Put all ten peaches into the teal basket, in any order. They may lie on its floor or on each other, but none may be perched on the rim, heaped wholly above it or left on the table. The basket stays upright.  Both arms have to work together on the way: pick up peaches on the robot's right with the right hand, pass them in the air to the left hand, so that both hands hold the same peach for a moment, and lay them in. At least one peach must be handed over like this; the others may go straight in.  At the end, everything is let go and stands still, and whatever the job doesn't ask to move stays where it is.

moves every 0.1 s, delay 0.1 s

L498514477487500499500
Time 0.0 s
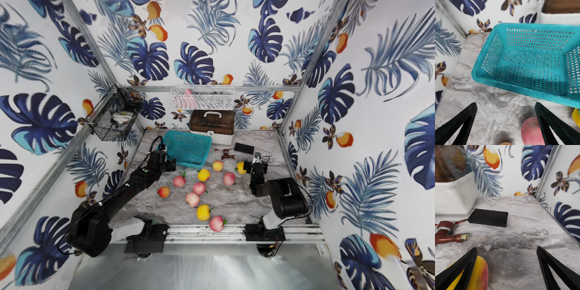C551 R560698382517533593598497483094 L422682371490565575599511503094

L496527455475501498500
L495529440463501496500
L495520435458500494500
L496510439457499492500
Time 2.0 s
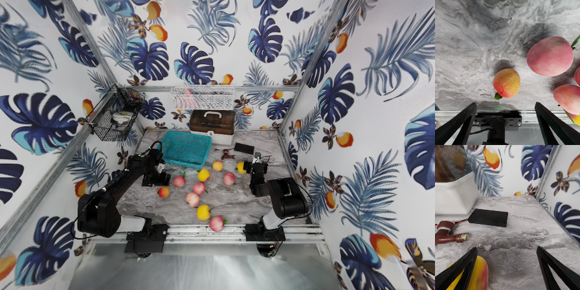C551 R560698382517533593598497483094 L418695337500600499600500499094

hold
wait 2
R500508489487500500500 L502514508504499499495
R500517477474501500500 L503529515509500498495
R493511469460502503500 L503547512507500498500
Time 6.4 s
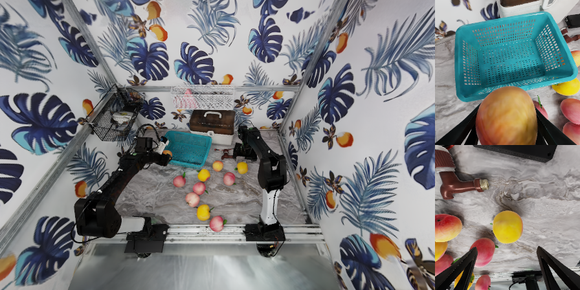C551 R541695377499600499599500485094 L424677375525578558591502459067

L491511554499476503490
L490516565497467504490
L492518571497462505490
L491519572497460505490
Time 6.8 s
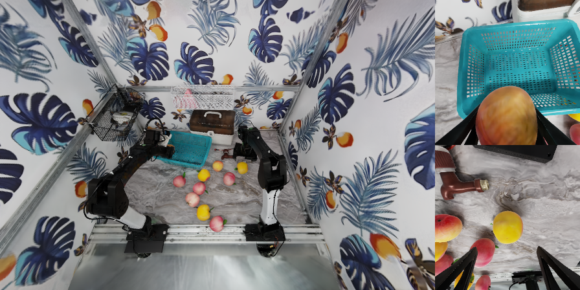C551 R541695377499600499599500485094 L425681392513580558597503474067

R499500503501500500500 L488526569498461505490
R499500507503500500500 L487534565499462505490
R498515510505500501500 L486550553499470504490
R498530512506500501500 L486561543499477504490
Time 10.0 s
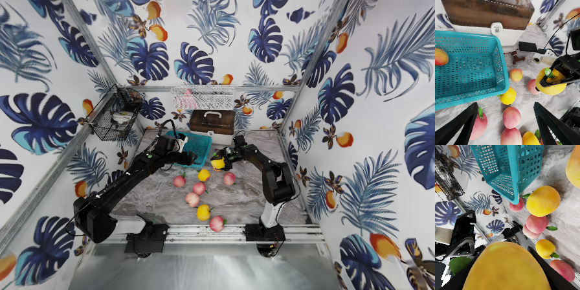C551 R492676361406534489535587466063 L464662364551567553585469457090

R472472475500497515490 L525486450500507494500
R485473487503498510490 L519491461499504497500
R496471501506500509490 L507501479
R501475502507500507490 L497507492497496502500
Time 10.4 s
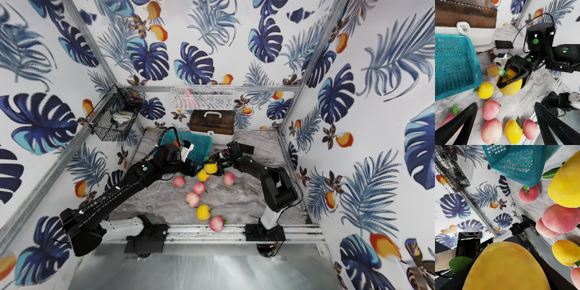C551 R482674354404522485526588461063 L475654347565560546574464444092

R503479499506499506490 L491507499498494502500
R503482497506499505490 L490507500498494502500
R503485497505499504490 L491507500498495502500
R502491497503499502490 L492507499498496502500
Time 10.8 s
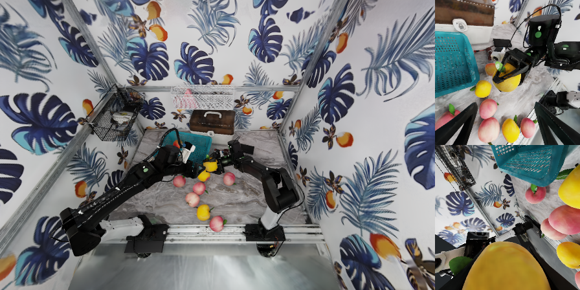C551 R482668354403518487522591465063 L476655346564561546575463445092

R501497499 L493506499499497502500
L494506499
R500502500 L496505499
R500502500 L499503500
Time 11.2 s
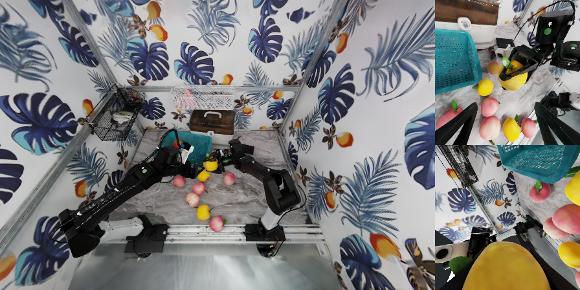C551 R483667354402517486521592466063 L474656345562562548577464447092

R500502500
R500502500
hold
hold
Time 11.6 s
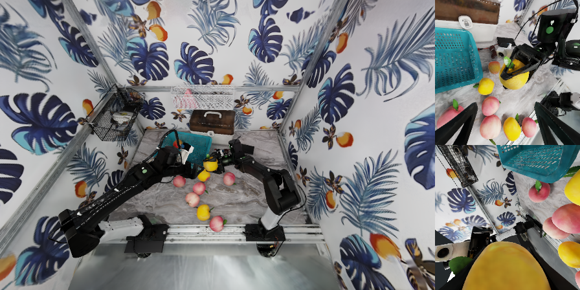C551 R483667353403518486521591466063 L474656345562563548577464448092

hold
hold
hold
L517500511502499498500
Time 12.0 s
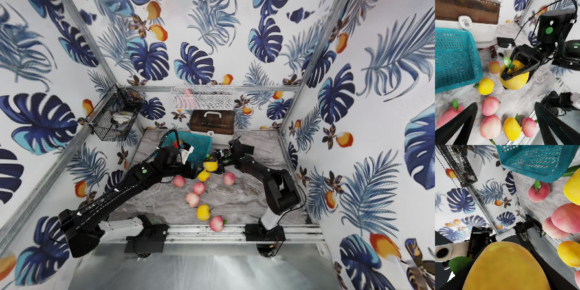C551 R483668353403518486522591466063 L474656345562563548577464448092

L534499521504498496500
L550512531504498496500
L558519536504499495500
L546516532504499496500
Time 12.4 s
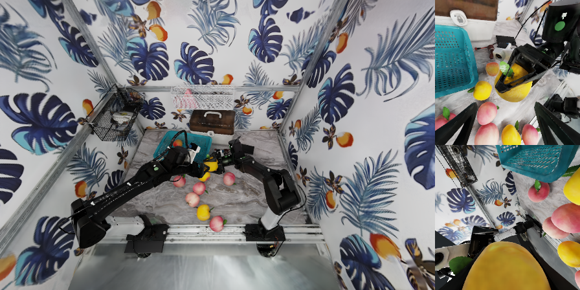C551 R483668353403518486522591466063 L482663350560565547578465448092

L534509526504499496500
L521496517504499496500
L514491513504499496500
L510489509504499496460
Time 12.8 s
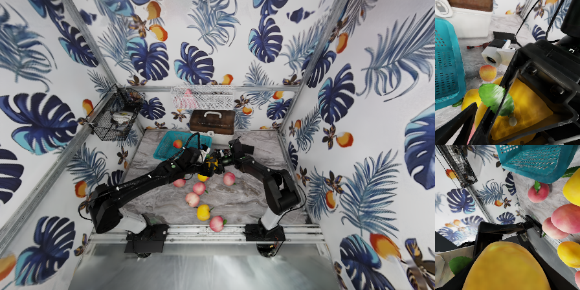C551 R483668354403518486522591466063 L491672356560566546578465449092

L508490507503500497460
L504492508502499498460
L502492508502498499460
L502492508502498499460
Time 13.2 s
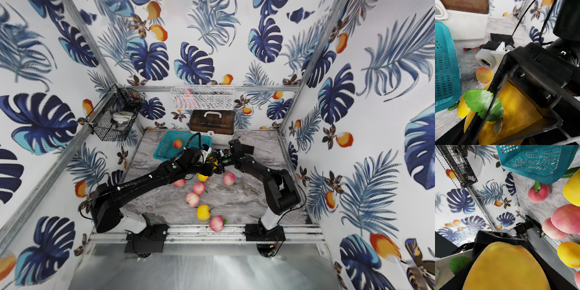C551 R483668354403518487522591466063 L493671355562564545577464447070

L502492508502498499460
L502493508
L501493507
L500494506502498498490
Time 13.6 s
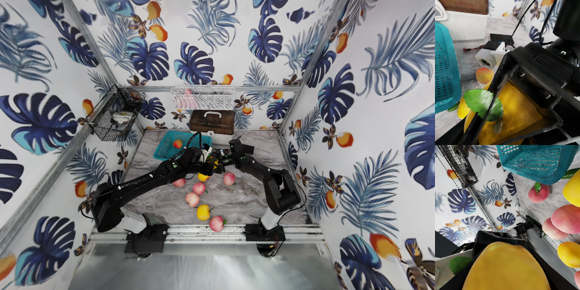C551 R483667354402518487521592466063 L494671355562565545577464447070

L500494506502498498490
L500495505502498498490
R499502499 L500495505502498498490
L500495505
L500495505
L500495505
L500495505
L500495505
L500496504
L500496504
R499502499 L500496504
R499502499 L500496504
R500502499 L500496504
R500502498499499500531 L500496503
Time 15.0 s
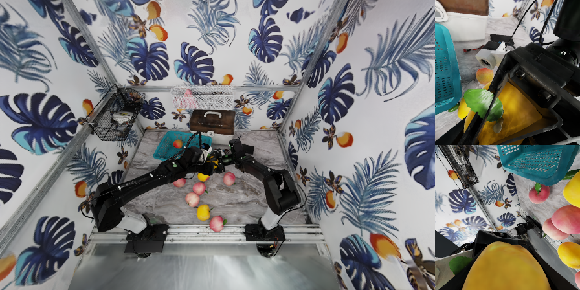C551 R483667354402518487521592466063 L494670356562564545577464447070

R501503497499499500531 L500496503
R506505494498497499526 L500496502
R511506490496496499500 L504503490498505502490
R527508487494496497500 L503505488498506503490
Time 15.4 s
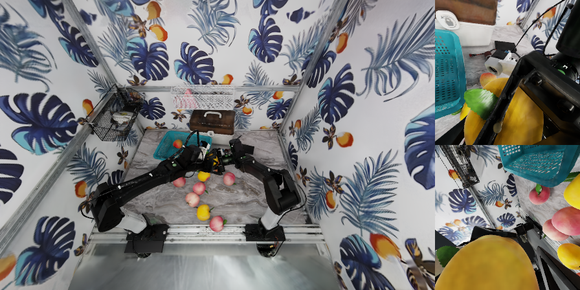C551 R483667355402518488521592468092 L493668360561561551579463451070

R542510484492496496500 L501506487498506504490
R563507487498499488500 L484504488497501506490
R580506491504503480500 L465502490497496508490
R586511500512509469500 L440507500496482514490
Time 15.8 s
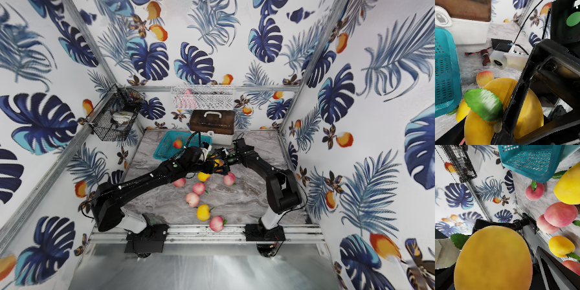C551 R494666354403521485525593473093 L493669358561562549578463449070

R589516506520513460500 L420511507495469519490
R589518503523514455500 L414519510493463523490
R579510497526511456500 L420536504488464526490
R572503497527509458500 L428545501484468526490
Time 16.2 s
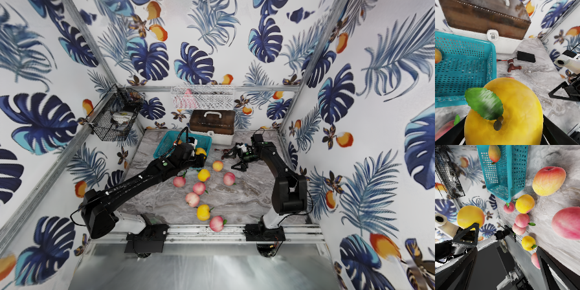C551 R516669359414551506550585484093 L474664366537563568593471476070

R574502502528511459500 L433545502484470525490
R576504504527513459500 L447543499484480520490
R576506505526514460500 L459539494485490515490
R576503507527514460500 L474532486485498511490
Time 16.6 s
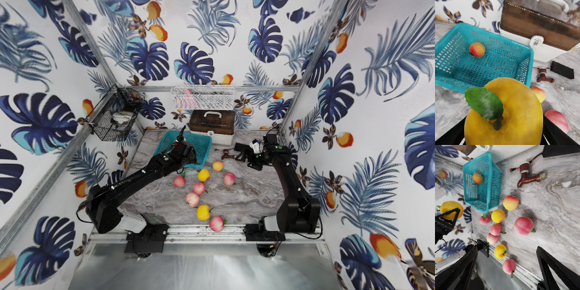C551 R535668359440573532577563499093 L457670373506569573598483508070

R577499510528514460500 L486529481486502510490
R576495510529514460500 L494529477486505509490
R575492510530513460500 L495529476485505509490
R572493507528512463500 L496529476485506509490
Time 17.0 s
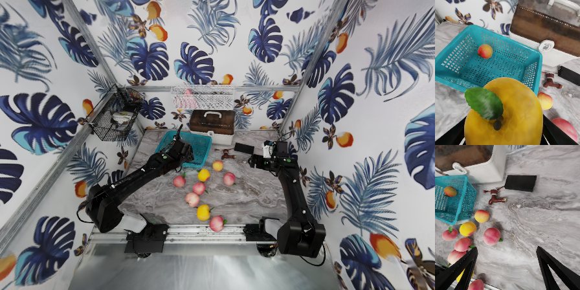C551 R557670359477576560596528501093 L453670375501569573598484513070

R571494505526510466500 L496529476485506509490
R562498502517509476500 L495527478486505508490
R552500499509508486500 L495525480487505507490
R533496501505505492500 L496521483489504506490
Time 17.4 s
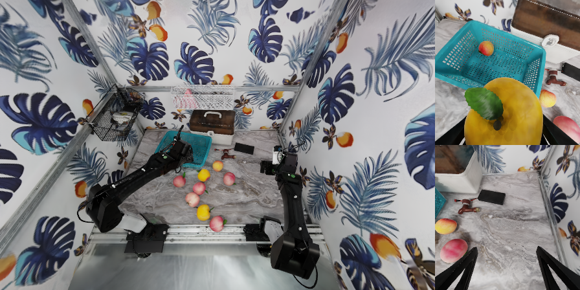C551 R576673358502568573600504494093 L452673373500573569598488513070

R518496501503502496500 L496515486492503505490
R506497502502500498500 L497509491495502504490
R504498501 L497505495498501502490
R504497501 L498501499
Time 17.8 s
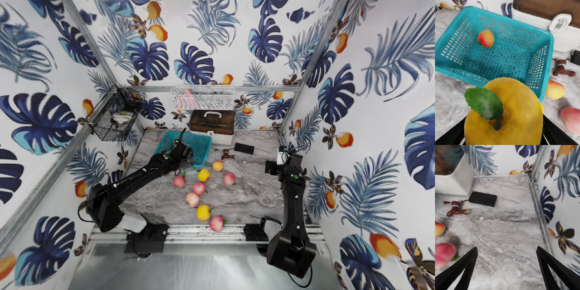C551 R579672359504567574600502493093 L451677370499577564599493510070

R505497501
R504497500 L500497501
R503498500 L500496502
R502499499 L500496502
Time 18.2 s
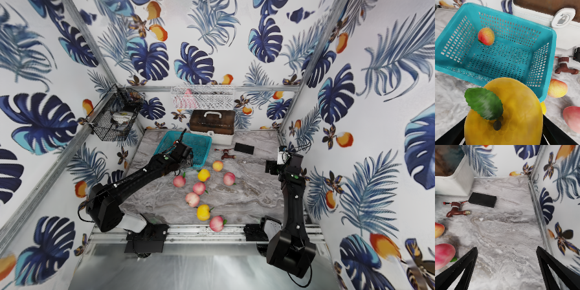C551 R580672359505566575600501492093 L451678369499578563599494510070

L500496502
L500496501
L500497501
L500497501
L500497501
L500497501
L500497501
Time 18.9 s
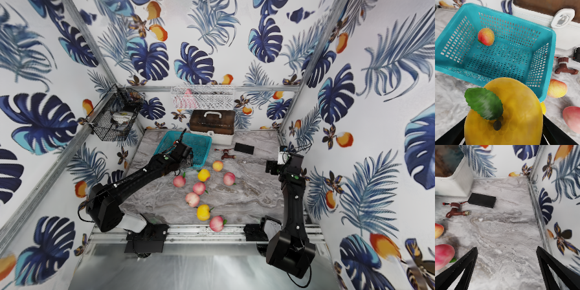C551 R580672359505566575600501492093 L451678369499578563599494510070

L500498501
L500498501
L499498500
hold
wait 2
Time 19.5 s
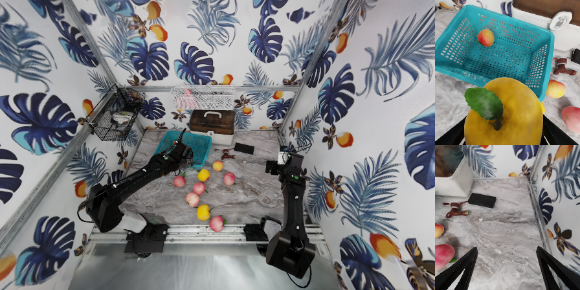C551 R580672359505566575600501492093 L451677369499577564599493510070

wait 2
L490505511498497502490
L481509522496494504490
L466515539492485508490
L457520552489477512490
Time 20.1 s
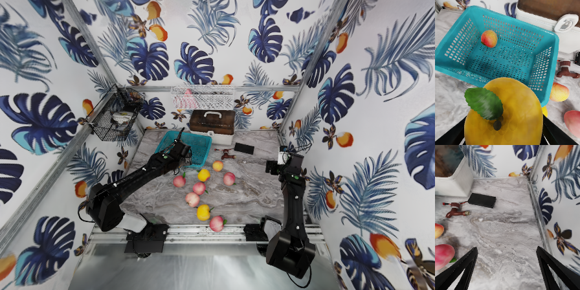C551 R580672359505566575600501492093 L448678373495578563599494514070

L453522558487473514490
L451523556487471514490
L453530554489471512490
L455537552491471511490
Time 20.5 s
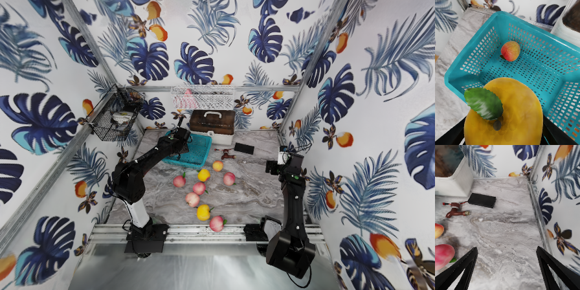C551 R580672359505566575600501492093 L435684394472581551592507540070

L461553543493477509490
L466566536495482506490
L471566518495490504490
L478558513498495502490
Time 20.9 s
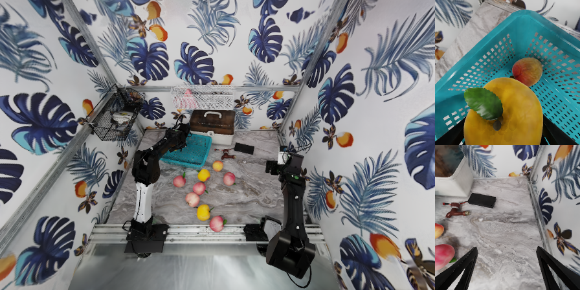C551 R580672359505566575600501492093 L424700409456581538580516558070

L483543507499497502490
L486538502498499502490
L490532499496499503490
L492530496494500502490
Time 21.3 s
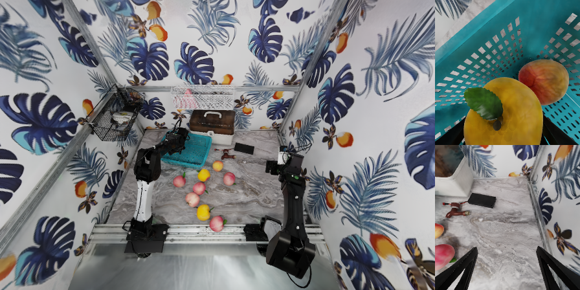C551 R580672359505566575600501492093 L419709411454581537577516561070

L494524496494500502514
L495521494494500502513
L496518491493500502512
L496515489492500502500
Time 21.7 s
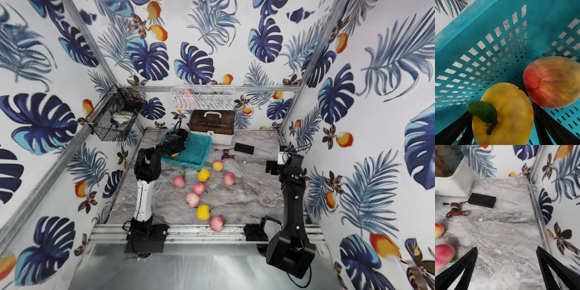C551 R580672359505566575600501492093 L418711411453581536577517562082

L500501482490499503500
L503487476488499504500
L511462474489498503500
L518439475493497503500
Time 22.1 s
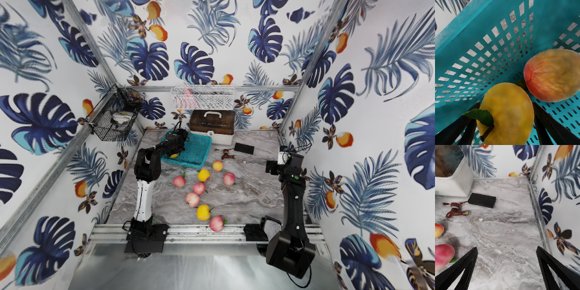C551 R580672359505566575600501492093 L419708408452582531576522561082

L526431469498497501500
L529432460501497500500
L527451442502497496500
L525465433505497492500
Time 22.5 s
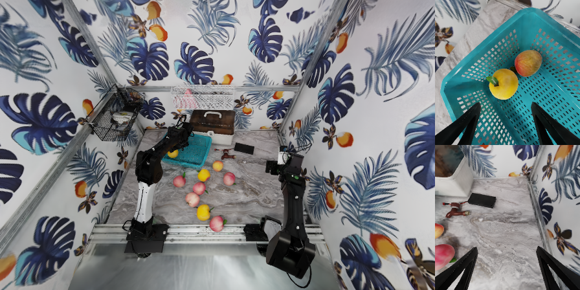C551 R580672359505566575600501492093 L429690403454582535577518561082

L521487422504497490506
L521501421504497488506
L524516424503496487506
L525525426503496486500
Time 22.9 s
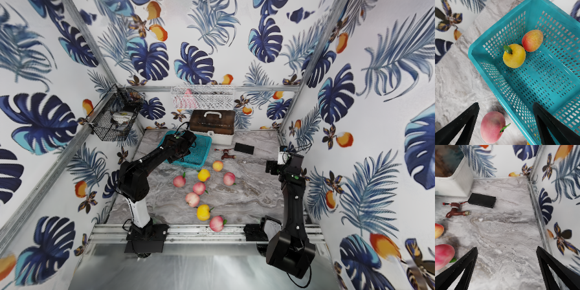C551 R580672359505566575600501492093 L436683377460583539579509561088

L523530427501497488500
L520532428501497489500
L515526442499499493500
L510521454497500497500
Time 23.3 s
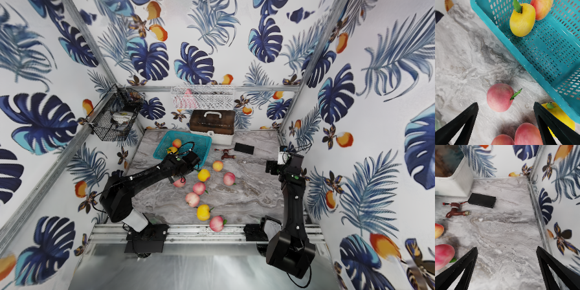C551 R580672359505566575600501492093 L444693351470585543582500558089

L505513474497499499500
L499508485496497500500
L496505491497497500500
L496504493496498500500
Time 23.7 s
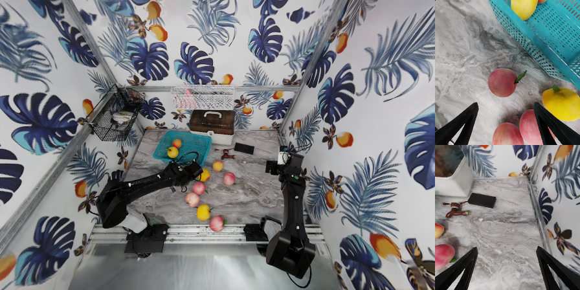C551 R580672359505566575600501492093 L446695346472585544582498557089

L496504493496498501500
L495504492496499501500
L495503493496499502500
L495503494496499502500
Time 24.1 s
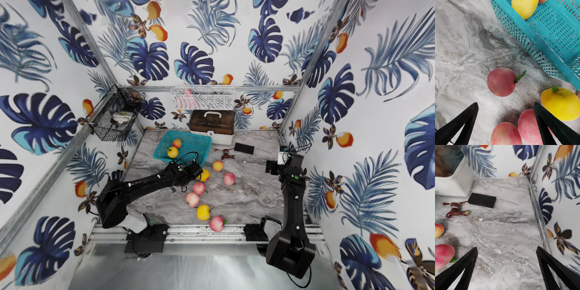C551 R580672359505566575600501492093 L446696345472586543581498558089

L496502496497500502500
L498501498
hold
hold
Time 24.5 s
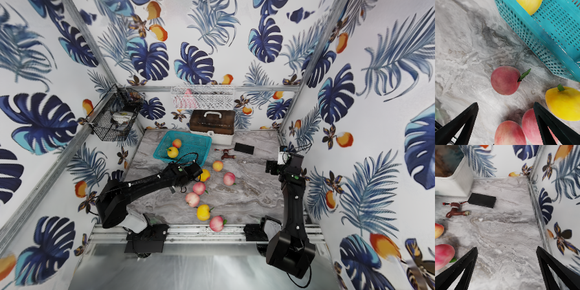C551 R580672359505566575600501492093 L445696344471587540581500559089

hold
hold
L503513514503502497500
L506526526506503494500
L498544531505503496500
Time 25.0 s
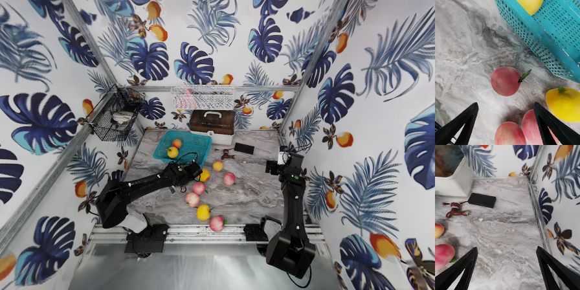C551 R580672359505566575600501492093 L444698346472586542580498559089

L493555532504503498500
L491548524501503499500
L493537517501503500500
L499520512501503499500
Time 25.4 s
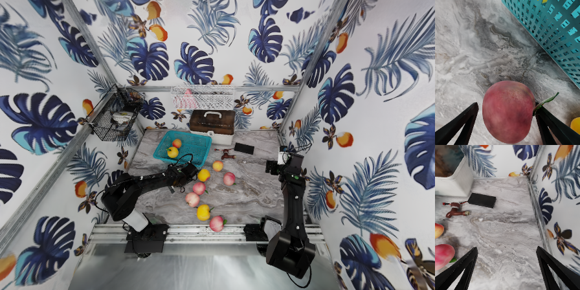C551 R580672359505566575600501492093 L438714351469587539580501560089

L501512508
L501508504500502500460
L500507502500501500460
L500506500499501501460
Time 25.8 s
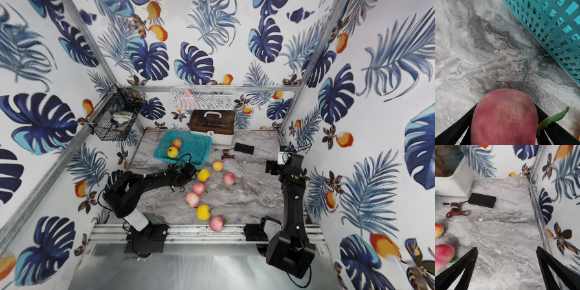C551 R580672359505566575600501492093 L438716353470587540580500560076

L500505499499501501460
L497503497498501502460
L495501494497501503460
L494487491495502504490
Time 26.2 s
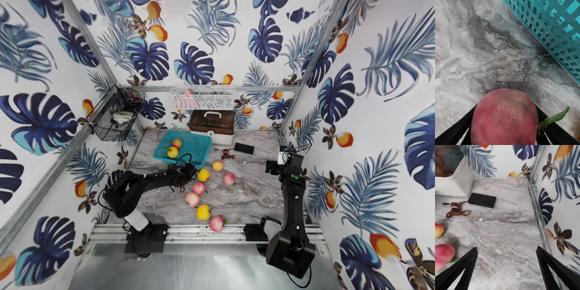C551 R580672359505566575600501492093 L438716353470587540580500560075

L493472488494503505490
L501448494497511504490
L511428505502519501490
L522421520509534499490
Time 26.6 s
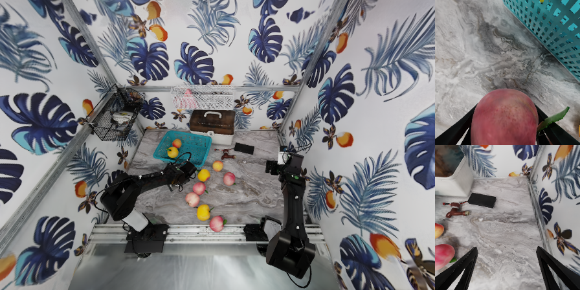C551 R580672359505566575600501492093 L437708351469587537582505557075

L528425529514545499490
L527439536514549501490
L528446545516548500490
L522456546513533499490
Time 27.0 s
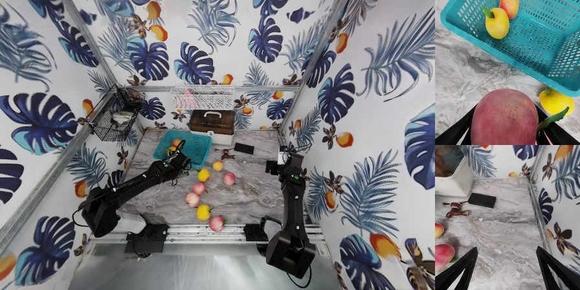C551 R580672359505566575600501492093 L442688358488584554597499524075

L518462541512520497490
L516470529509512497490
L514482520507507497490
L511490512505505498490
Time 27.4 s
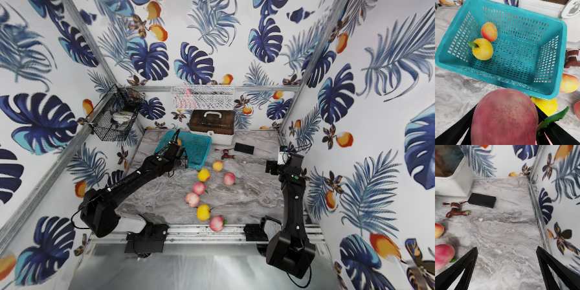C551 R580672359505566575600501492093 L444680368500580560600497504075

L510491510505504497490
L509490510505503497490
L509490510505503497490
L508490510505502497490
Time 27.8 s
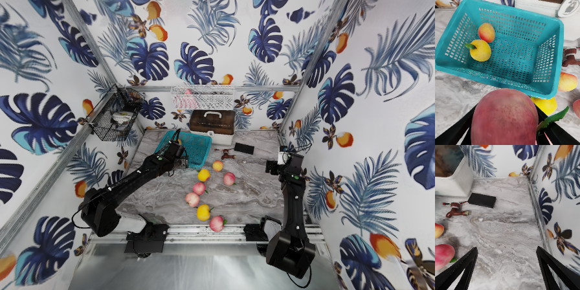C551 R580672359505566575600501492093 L445679368501580560600497502075

L506492508504501498490
L504494506503500499490
L502497503
hold
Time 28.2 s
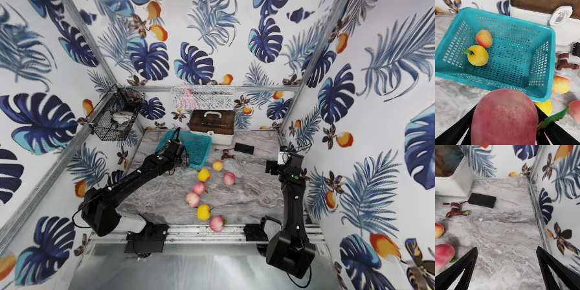C551 R580672359505566575600501492093 L447677370504577563600495501075

hold
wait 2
L492509503492499503490
L486519508484499505490
L477527519470494508490
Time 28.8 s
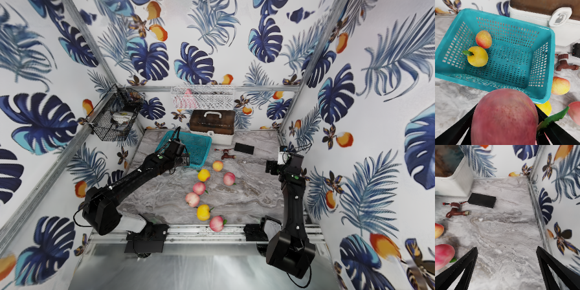C551 R580672359505566575600501492093 L447677372503579562600496501075

L471534523459491511490
L474540532457489510490
L477547531458489509490
L481559522468491506490
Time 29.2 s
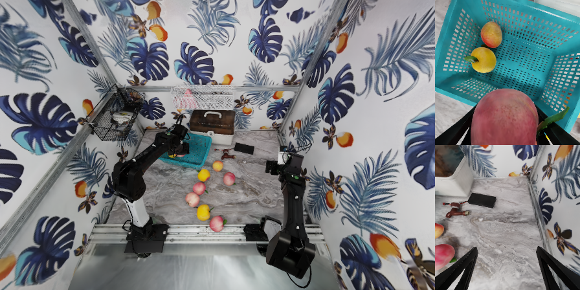C551 R580672359505566575600501492093 L441685391490593537599506513075

L485566516477493504490
L488561500485496502490
L491551498492498500490
L493537494495498499490
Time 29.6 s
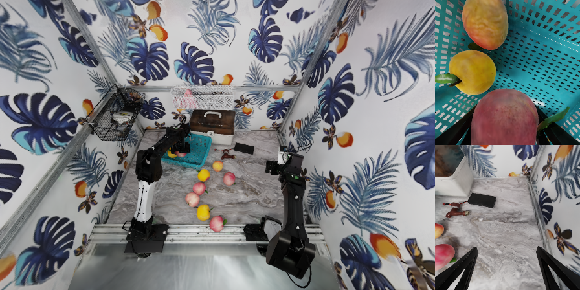C551 R580672359505566575600501492093 L436705400484597517598513517075

L493532490495499500490
L494524488494499500490
L494521486493499500490
L494516485493499501514
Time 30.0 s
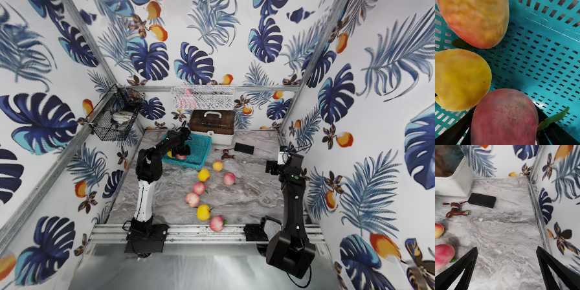C551 R580672359505566575600501492093 L435711400484597517597513518075

L494514484492499501513
L493510481491499501512
L493507478489499502500
L493492472487498502500
